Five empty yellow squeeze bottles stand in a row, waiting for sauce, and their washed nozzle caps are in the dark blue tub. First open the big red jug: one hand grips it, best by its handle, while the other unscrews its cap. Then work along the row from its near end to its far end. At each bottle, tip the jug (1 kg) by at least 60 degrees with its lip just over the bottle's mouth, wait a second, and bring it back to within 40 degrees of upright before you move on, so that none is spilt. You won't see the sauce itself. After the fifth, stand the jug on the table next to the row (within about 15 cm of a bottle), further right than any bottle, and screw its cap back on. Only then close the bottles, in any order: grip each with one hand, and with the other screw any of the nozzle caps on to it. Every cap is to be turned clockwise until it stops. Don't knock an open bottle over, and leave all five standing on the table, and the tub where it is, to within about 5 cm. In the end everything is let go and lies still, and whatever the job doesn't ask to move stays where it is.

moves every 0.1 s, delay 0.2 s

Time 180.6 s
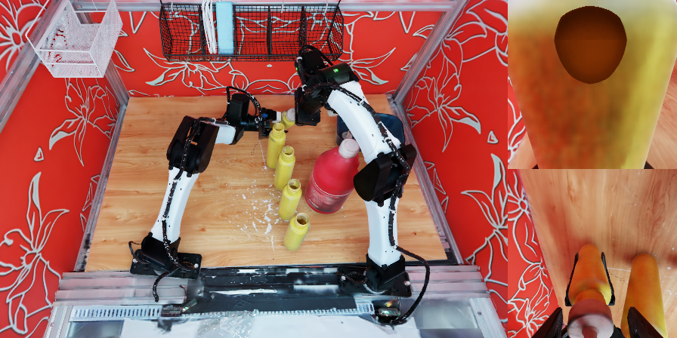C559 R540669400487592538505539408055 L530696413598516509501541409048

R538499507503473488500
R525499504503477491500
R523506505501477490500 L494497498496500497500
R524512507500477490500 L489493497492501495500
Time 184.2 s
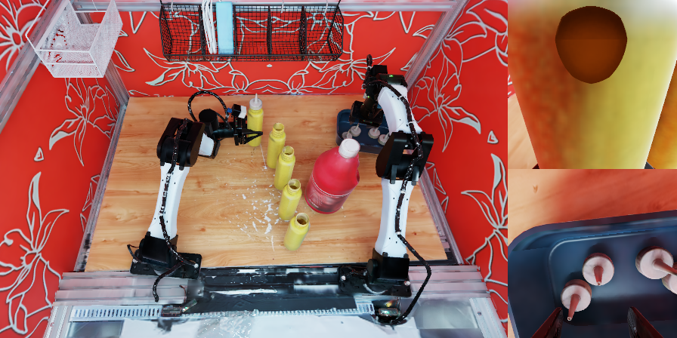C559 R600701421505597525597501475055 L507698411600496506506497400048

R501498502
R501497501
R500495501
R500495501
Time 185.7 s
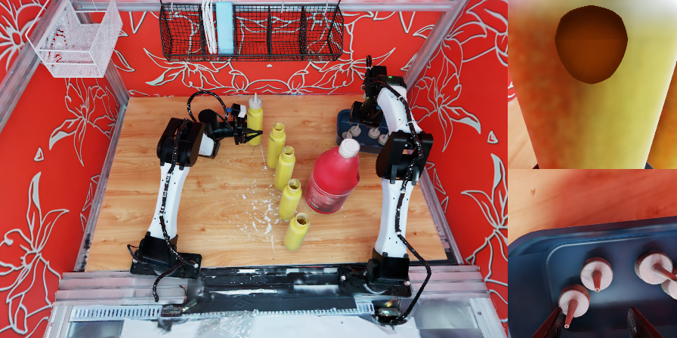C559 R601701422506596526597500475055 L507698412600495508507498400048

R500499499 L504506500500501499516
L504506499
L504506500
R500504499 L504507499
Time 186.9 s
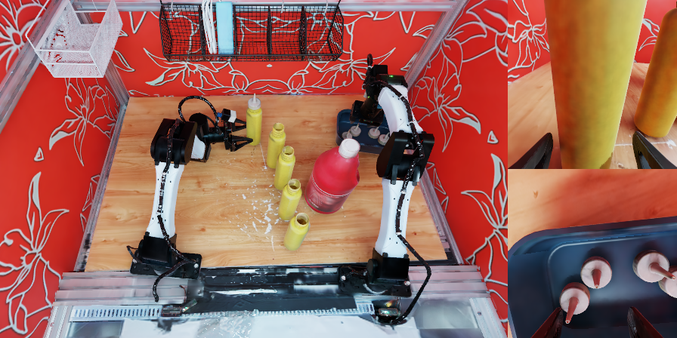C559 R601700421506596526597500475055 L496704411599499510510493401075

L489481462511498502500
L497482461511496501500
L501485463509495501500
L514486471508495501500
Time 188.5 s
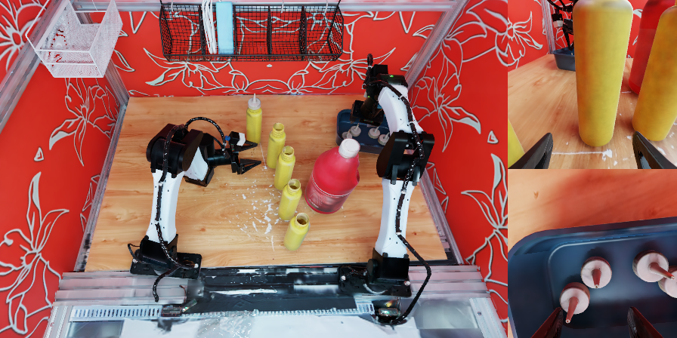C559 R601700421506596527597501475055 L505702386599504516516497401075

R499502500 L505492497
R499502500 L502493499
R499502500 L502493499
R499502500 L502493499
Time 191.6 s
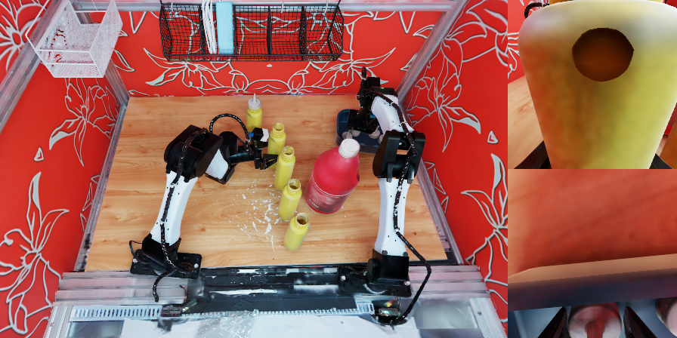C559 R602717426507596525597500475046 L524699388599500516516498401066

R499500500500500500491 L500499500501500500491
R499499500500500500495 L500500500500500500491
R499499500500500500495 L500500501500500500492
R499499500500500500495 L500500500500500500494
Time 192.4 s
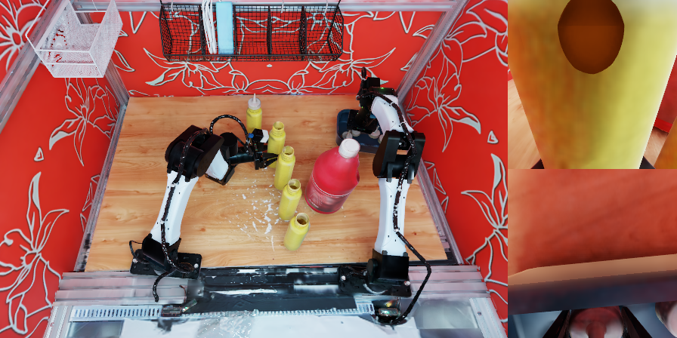C559 R602717426507597525597500475042 L524699388599500516516498401049

R499490498
R498475496500499500500 L500498500
R498460493 L500497500499500501500
R498461496 L500497500
R495452495503493500500 L501491501500500502500
R491448491503488501500 L502486502500499503500
R489442488504485502500 L502483503501499503500
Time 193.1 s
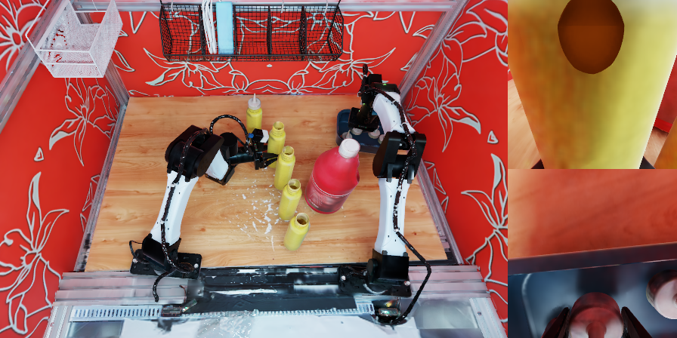C559 R602712424507597524597499475042 L524699388599500516516498401049

R483433487506484503500 L506481505506499505500
R478431486507482503500 L509480507511499506500
R474435482506482503500 L512478509515499506500
R478454485504486503500 L510480507513500504500
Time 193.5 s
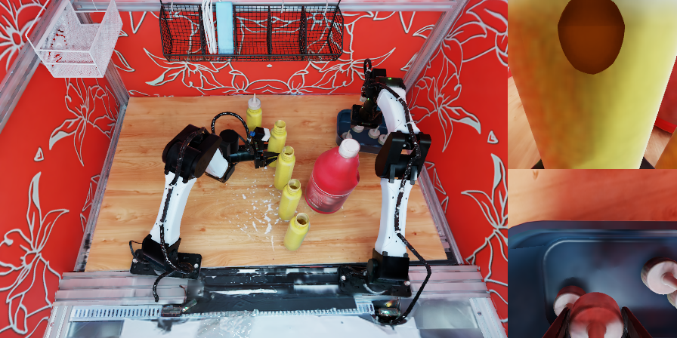C559 R600703421502597524599501487042 L524699389598504517517498401049

R473461482502485503500 L510484507514500504500
R469463480502484503500 L510487507515500504500
R465458475502483504500 L513487508517500504500
R472459481503487503500 L510487506514500503500
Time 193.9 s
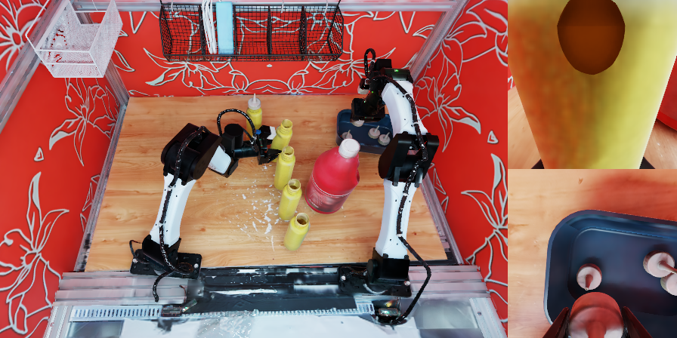C559 R594692417496597526600504501042 L527697391598508517517510402049

R471456481505486503500 L510492505513500504500
R470458479504486503500 L510497506513500504500
R466457474504484504500 L513499508514500505500
R471462480504487504500 L510499506511500504500
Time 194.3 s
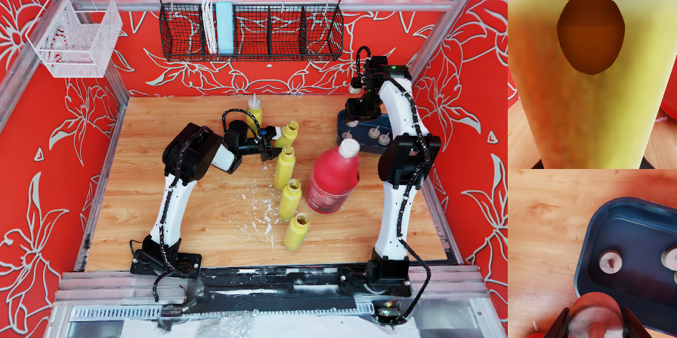C559 R585685411490597524599506516042 L531696393598509518516524404049

R470462477504487504500 L509503503507501503500
R470463476504486504500 L507504501505501502500
R465462471503484504500 L509502502504501501500
R472465477503487503500 L507500501503501501500
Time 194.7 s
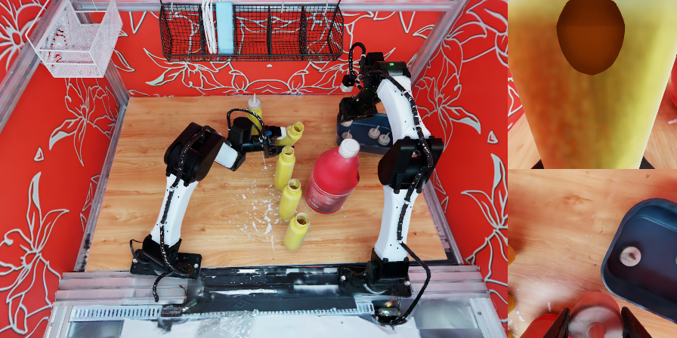C559 R576679406484596523596509528042 L534695395598509519515534407049

R471465475504487504500 L505498500
R470465473504487504500 L503499500
R466461469504485505500
R471464475504488504500 L502499500
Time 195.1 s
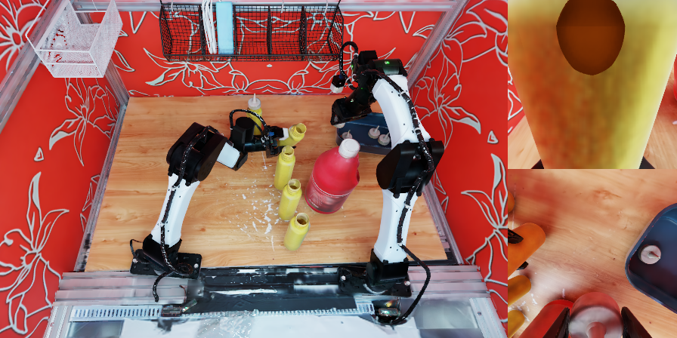C559 R568674400480596521591511540042 L535695396598509519514536408049

R471467474504487505500 L502499500
R473469475504488504500 L502499500
R472468474505488505500
R473468474504488505500
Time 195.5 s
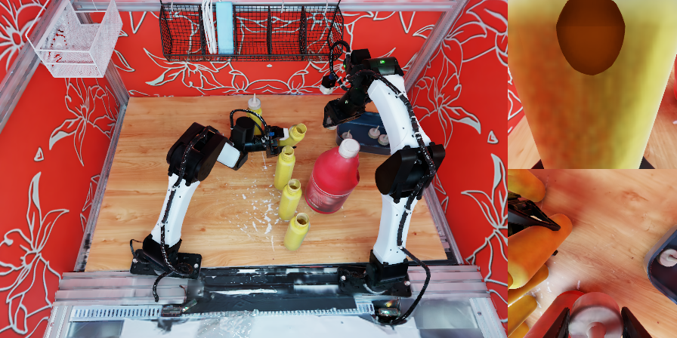C559 R559669394475595519585512551042 L535695396598510518514537408049

R480472478504491504500
R484476482503493504500
R486477484504494504500
R486477484504494504500
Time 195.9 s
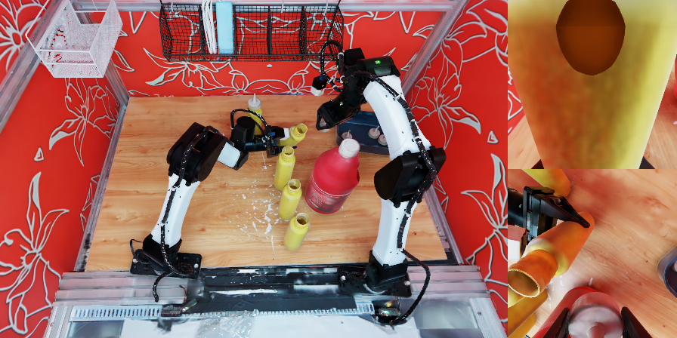C559 R553665389472594517580514558042 L536695396598510518514537408049

R487476484504494504500
R488477485504494503500
R488479486503495503500
R488479486503495503500
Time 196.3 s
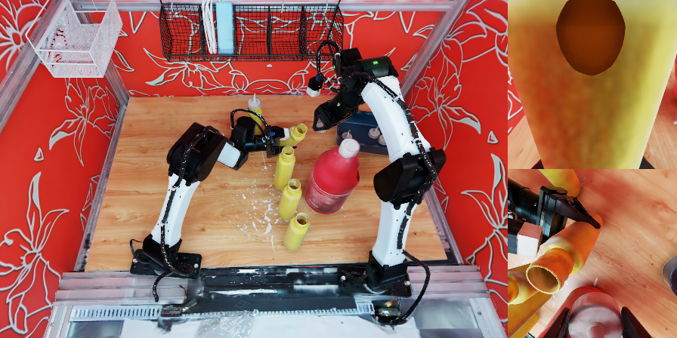C559 R550664387470594516577514562042 L536695396598510518514537408049

R489478487504495504500
R492477489512474500500
R494477490520453495500
R496478491526436491500
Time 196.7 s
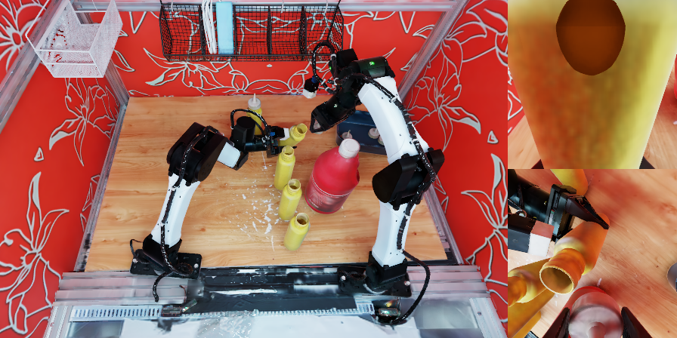C559 R548664385469594515575514565042 L536695396598510518514537408049

R496479491529426490500
R496479491530422489500
R496480491531420488500
R496480492532419488500
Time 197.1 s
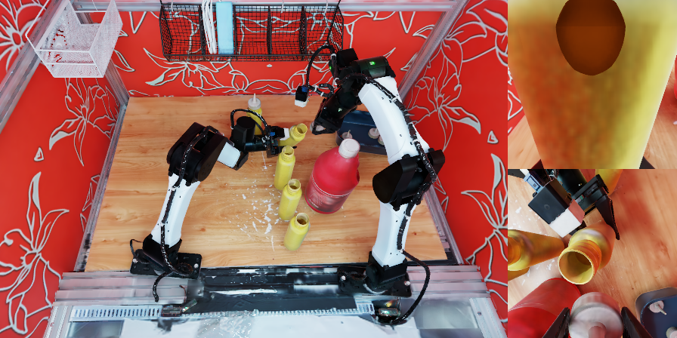C559 R547663384469594515519491598042 L536695396598510518514537408049

R496480492532418488500
R496480492524440492500
R496481492516462496500
R496481492510480500500
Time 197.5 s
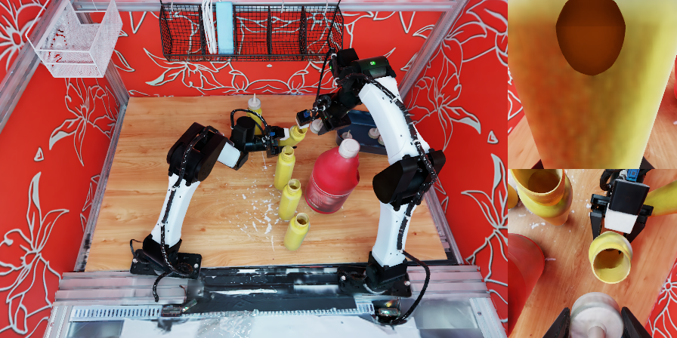C559 R548663383469594515448470580042 L536695396598510518514537408049

R496481492507489501500
R496481492505494502500
R496481492504496503500
R496482493504498503500
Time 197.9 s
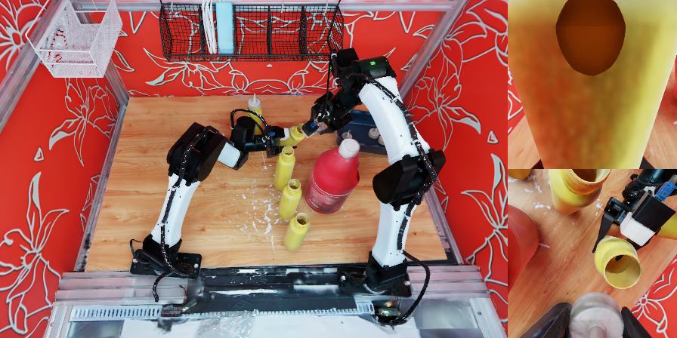C559 R548663383469594515436467569042 L536695396598510518514537408049

R497487494502499502500
R498493496
hold
R500504500
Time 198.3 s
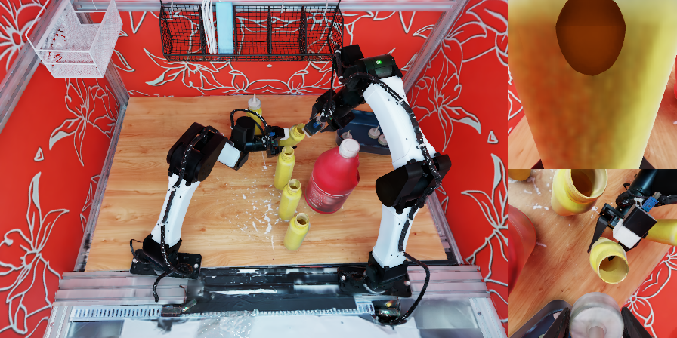C559 R547658381466592519435462566042 L536695396598510518514537408049

R501505500
R501505501
R500505502
R500505502
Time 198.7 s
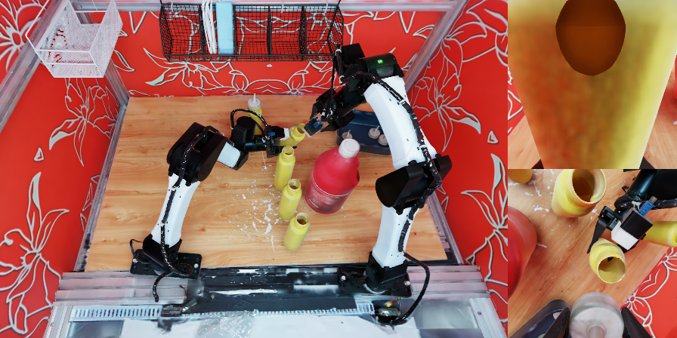C559 R547658381466592518435463566042 L536695396598510518514537408049

R500504502
R500504502
R500504502
R500504502
R500502501
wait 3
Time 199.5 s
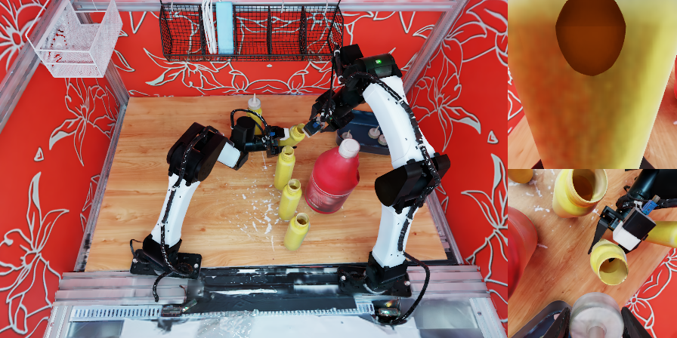C559 R547659381466592517434464566042 L536695396598510518514537408049

R494501500501498500508
R487502500501496499500
R480504500501493498500
R476505500501491498500
R481507500501492497500
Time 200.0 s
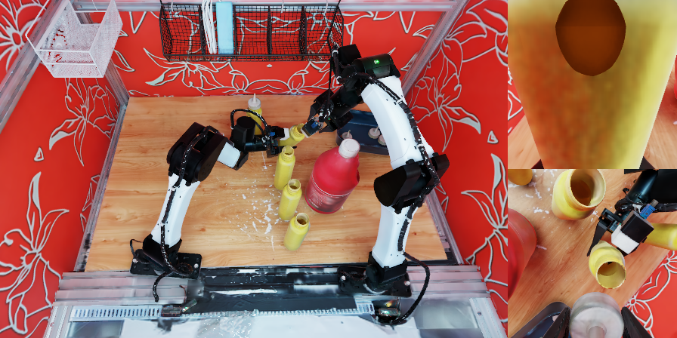C559 R543659381465592516433463564042 L536695396598510518514537408049

R488507500501494497500
R495507501501496497500
R500507503502497498500
R501508505502498498500
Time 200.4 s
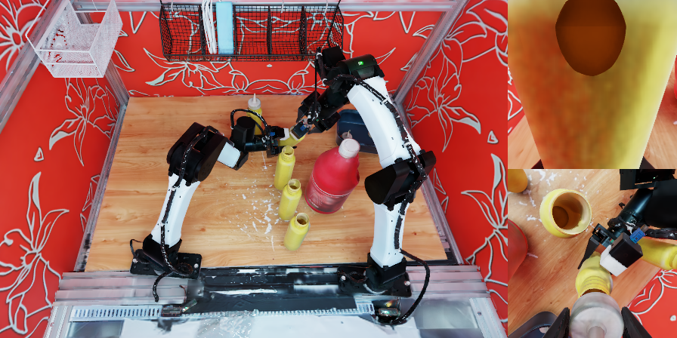C559 R537661380465593514429464561042 L536695396598510518514537408049

R501511506502498498500
R500512507502498498500
R500514508502498498500
R499513508503498498500
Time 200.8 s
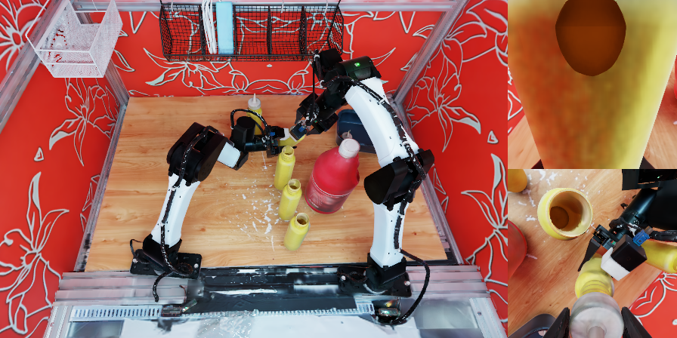C559 R537663381465593513429465561042 L536695396598510518514537408049

R499513508503498498500
R498512506502498499500
R498509506502498499500
R498509505502498499500
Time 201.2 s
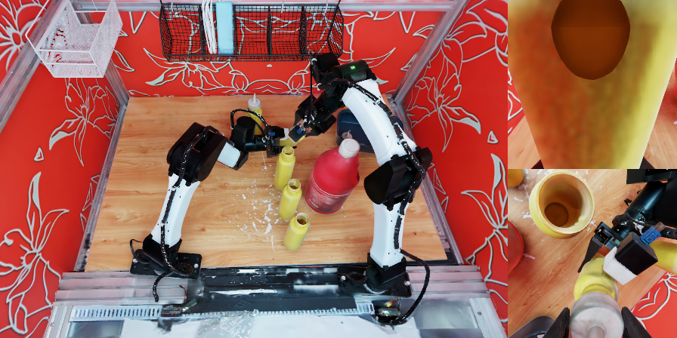C559 R537666382466593513428466561042 L536695396598510518514537408049

R499509504501504502500
R499509503500511505500
R499506502498518508500 L501496498
R500502502497523510500 L501493498502501498500
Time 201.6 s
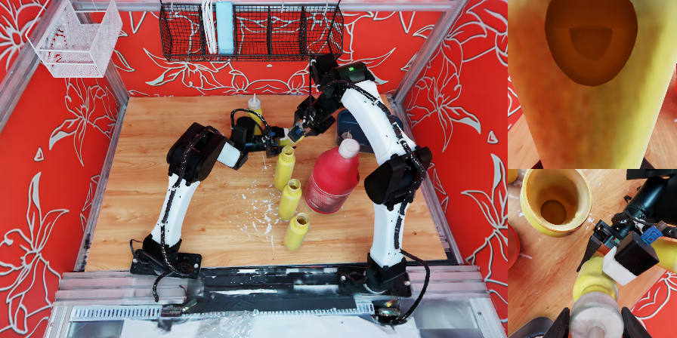C559 R536668383465593515431464563042 L535697396597512519514535407049

R500501502496525510500 L501492498502501498500
R500501501496526511500 L501493498502501498500
R500501501495527512500 L501494498
R500501501495528512500 L501494498
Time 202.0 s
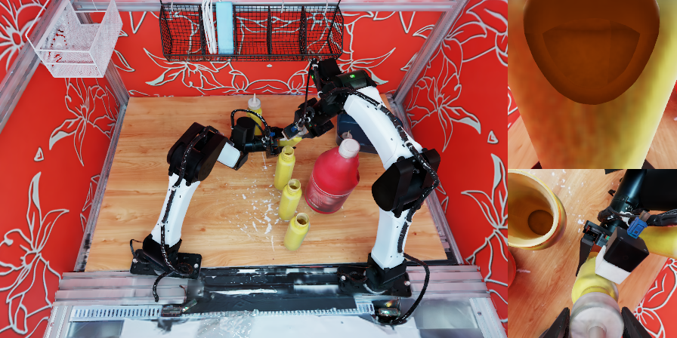C559 R535669384462590521450461577042 L535697396597512519514536408049

R500501501495528512500 L501495498
R501502501494528512500 L500496498
R501503501494528512500 L500497499501501499506
R502504501494529512500 L500497499
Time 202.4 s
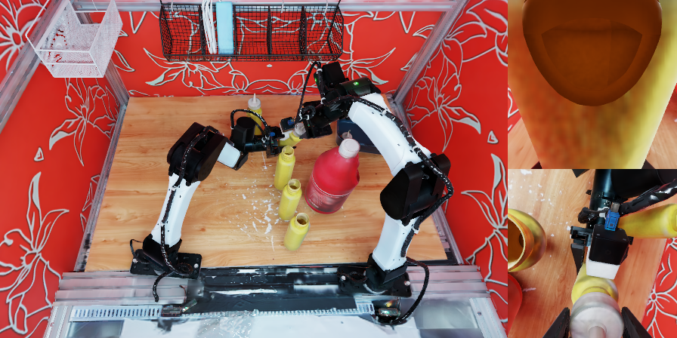C559 R535668384458587527476460588042 L535696396598511519514537408049

R502504502495529511500 L500497499
R503504503494529511500 L500498500
R504505503494530510500 L500498500
R504505503495530510500 L500498500
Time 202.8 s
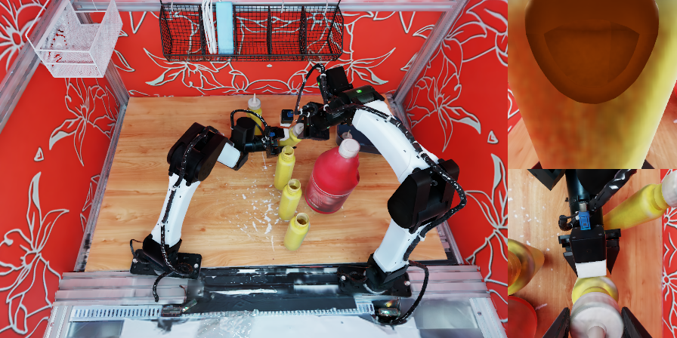C559 R535667384456583534504464593042 L536696396598510519514537408049

R504505503495530509500
R504505503495530509500
R504506503495531510500
R504506503495531510500
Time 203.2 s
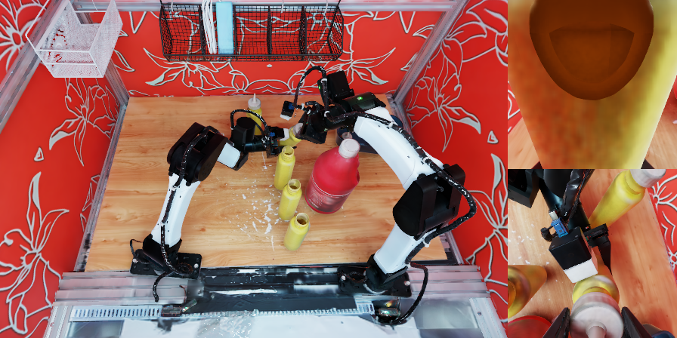C559 R535667385458581541532471590043 L536696396598510518514536408049

R504506502495531510500
R504506502495531510500
R505507502495531510500
R505506502495531511500
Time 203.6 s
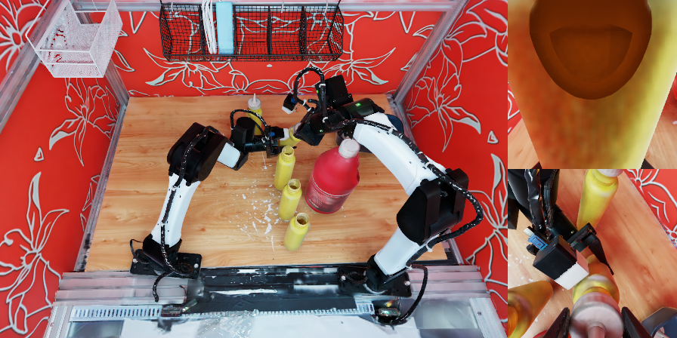C559 R535667385461579547554478581043 L536696396598510518514536408049

R505506502495531511500
R505506502495532511500
R506505501495532511500
R506504501495532512500
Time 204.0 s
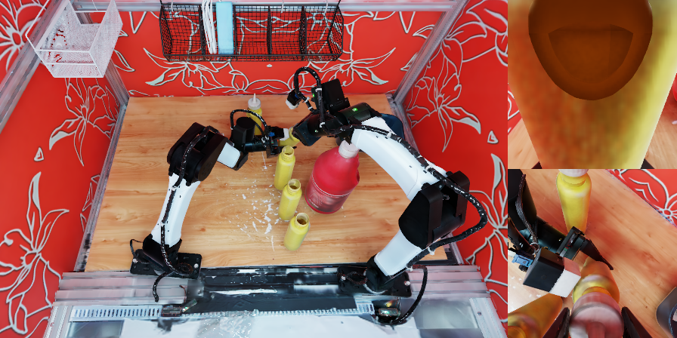C559 R535667386468578553577489562043 L536696395598510518513537408049

R506504501496525509500
R506504502498519507500 L499499503
R506504501499513504500 L499499504
R506504501500509502500 L499500503
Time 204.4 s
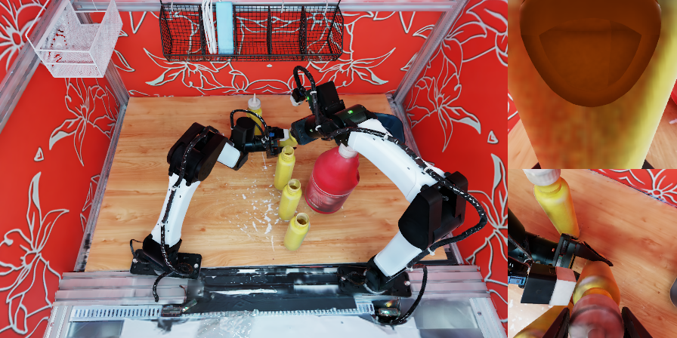C559 R535667386473578556589498546043 L536696395598510517512537408049

R506504502500507501500 L500500503
R506503502501505500500 L500500502
R505503501501503500500
R505502500
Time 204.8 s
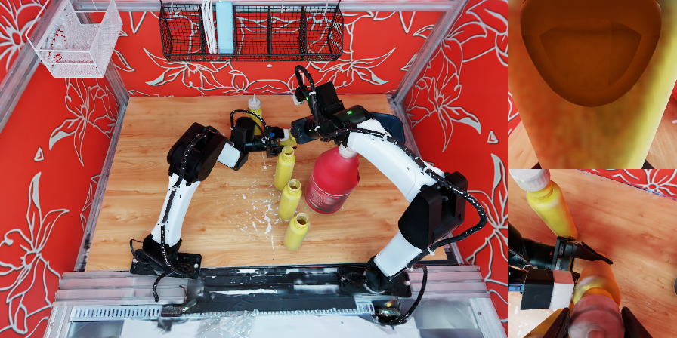C559 R535667386474578557591501541043 L536696395598510518513538408049

R504502499
R504502499
R503502499
R503502499
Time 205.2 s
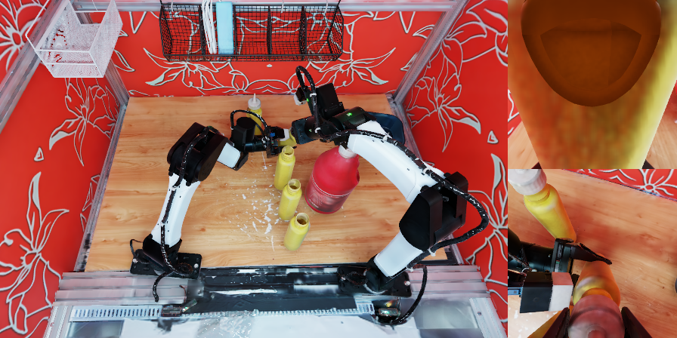C559 R535667386474577558592502539042 L536696396598510519514538409049

R502502498
R502502498
R502502498
R502502499
R501501499
R501502499
